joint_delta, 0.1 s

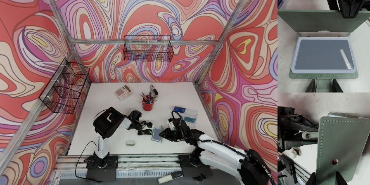R joints 39 53 19 -17 -22 56, 149 -100 71, 21 66 -72, -9 -72 -69, 26. L joints -39 112 42 15 52 47, 193 -26 14, -23 -83 -50, -97 25 3, 21. Camera -124 74 888, 63 -1 -77, -2 -100 1

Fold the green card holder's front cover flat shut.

R506495495500509508515 L502499498509496496494
